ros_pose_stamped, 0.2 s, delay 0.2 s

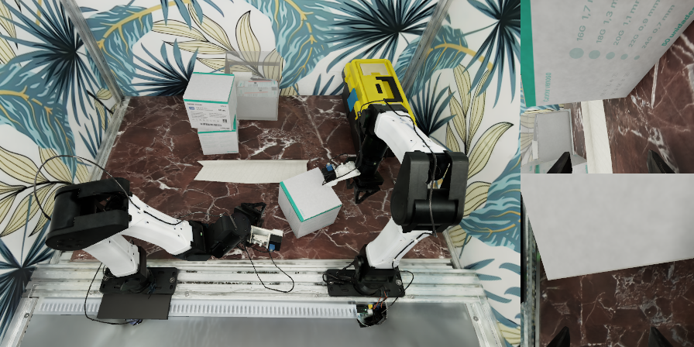R 219 -287 121, -27 11 -96, 95 17 -25, 56. L 174 -23 76, 70 -56 -45, -46 14 -88, 55. Camera -200 -34 832, 56 2 -83, 1 -100 -1
right_pose: {position: {x: 0.2188, y: -0.2868, z: 0.1214}, orientation: {x: -0.642, y: -0.753, z: 0.048, w: 0.138}}
right_gripper: {position: 0.0563}
left_pose: {position: {x: 0.1738, y: -0.0231, z: 0.0759}, orientation: {x: -0.436, y: 0.732, z: -0.490, w: 0.184}}
left_gripper: {position: 0.0549}

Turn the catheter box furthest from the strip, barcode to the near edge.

right_pose: {position: {x: 0.2362, y: -0.2606, z: 0.1061}, orientation: {x: -0.583, y: -0.788, z: 0.009, w: 0.198}}
right_gripper: {position: 0.0549}
left_pose: {position: {x: 0.1683, y: -0.0300, z: 0.0858}, orientation: {x: -0.517, y: 0.616, z: -0.509, w: 0.307}}
left_gripper: {position: 0.0554}
